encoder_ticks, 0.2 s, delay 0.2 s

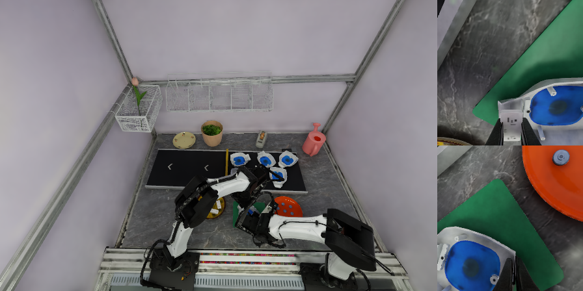R joints 70 103 54 -36 32 102, 189 -52 24, 52 -11 -84, -51 -84 -20, 5. L joints -47 116 84 -58 -1 2, 253 30 42, -1 1 -100, -77 -64 0, 18. Camera -100 89 894, 64 8 -76, 9 -100 -3
2842,3216,2658,1637,2413,3214,5,1508,3362,3001,1388,2038,2075,18

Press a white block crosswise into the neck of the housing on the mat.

2842,3216,2658,1637,2412,3214,0,1507,3366,2995,1396,2041,2078,0
